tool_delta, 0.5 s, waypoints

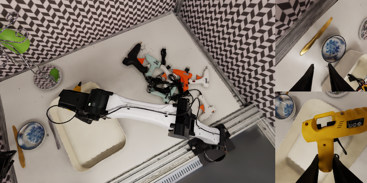R -215 625 122, -42 90 11, 42 9 90, 31. L -500 644 -65, -5 93 36, 30 -33 90, 35. Camera 750, 0 95 31, 100 0 0

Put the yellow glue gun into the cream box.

R482499549496489500469 L500500500500500500501
